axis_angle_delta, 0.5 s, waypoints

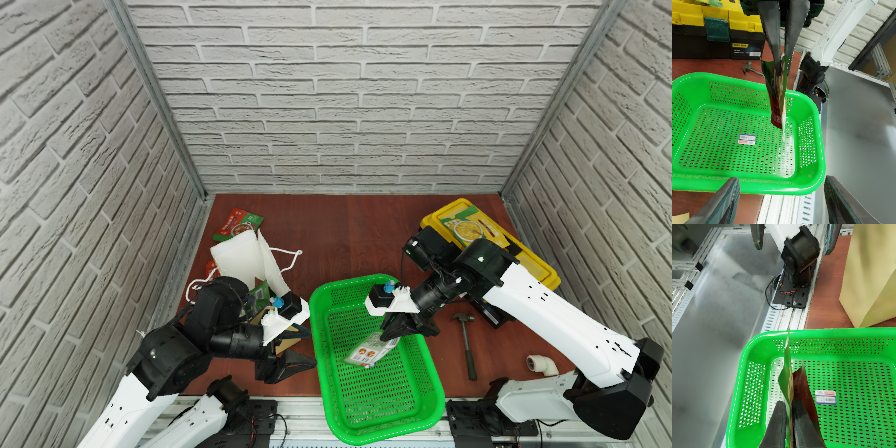R 104 -34 270, -35 66 -66, 93 28 -22, 4. L 72 116 285, 7 -87 -49, -94 -23 27, 59. Camera -121 59 883, 63 1 -78, 1 -100 0

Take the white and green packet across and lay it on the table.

right position: 0.0 0.8 2.8; rotation: 0.92 0.20 -0.33 9.0; gripper: 0.0
left position: 0.4 -1.6 -0.4; rotation: -0.78 0.17 -0.61 7.2; gripper: 6.0
